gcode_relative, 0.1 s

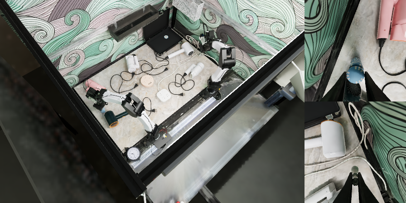R 307 -484 106, 46 -18 -87, -35 -94 1, 12. L 418 484 87, 29 13 -95, 40 -92 -1, 39. Camera -303 601 1401, 34 -30 -89, -64 -77 1

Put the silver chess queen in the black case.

T1 G91 G1 X7.0 Y6.1 Z5.7 A-2.3 B-0.2 C2.8 S0.0
T2 G91 G1 X-0.4 Y-0.1 Z-0.5 A0.0 B0.0 C0.0 S36.0
